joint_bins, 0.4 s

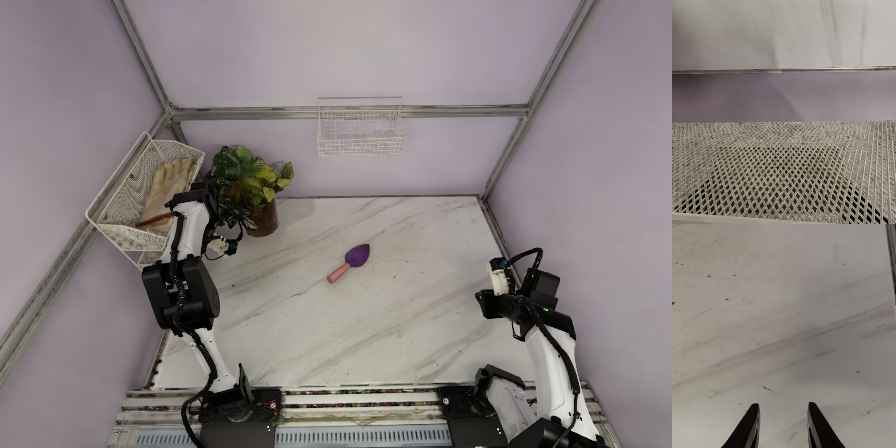R joints -26 48 33 -39 -18 -23, 236 -353 131, 63 6 -77, 8 -100 -1, 32. L joints 13 111 101 -70 -34 107, 373 489 180, 1 58 -81, -100 2 0, 78. Camera -117 63 888, 63 -1 -77, -2 -100 0

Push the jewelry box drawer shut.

128 128 128 128 128 128 89 129 128 125 131 128 129 201
